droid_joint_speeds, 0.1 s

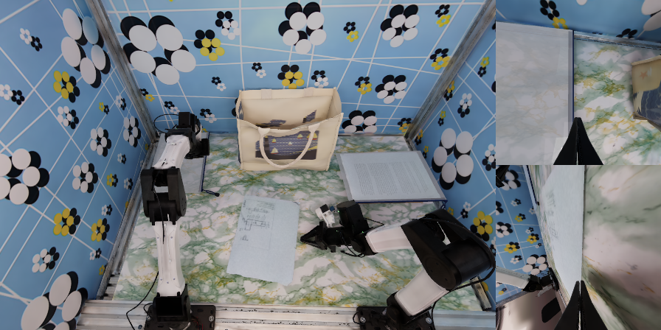R joints 23 96 25 20 -44 50, 238 -78 22, 15 81 -56, -11 -55 -83, 0. L joints 1 137 119 -43 7 -2, 581 300 78, 48 -11 -87, 0 -99 13, 0. Camera -120 77 893, 61 4 -79, 1 -100 -4

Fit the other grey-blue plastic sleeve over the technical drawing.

[0.00, 0.00, 0.00, 0.00, 0.00, 0.00, 1.00, -0.01, 0.00, 0.01, -0.01, 0.00, -0.01, 1.00]
